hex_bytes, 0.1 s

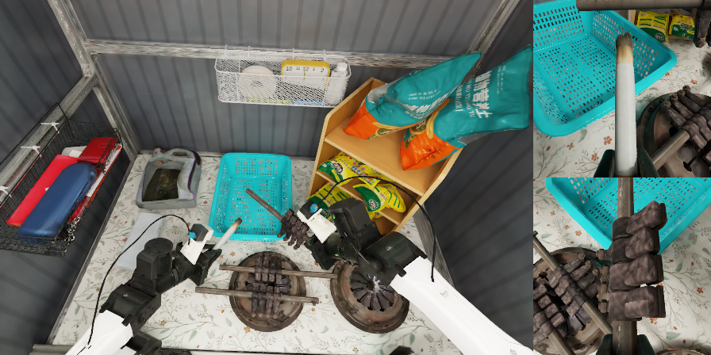R 127 649 305, -43 79 44, 73 2 68, 16. L -126 702 305, 61 46 64, 75 -8 -66, 14. Camera 871, 2 78 62, 100 -2 0

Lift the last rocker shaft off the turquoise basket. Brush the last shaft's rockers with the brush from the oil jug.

7E38018098057DA804FFF80889483B7B085B82FFFF
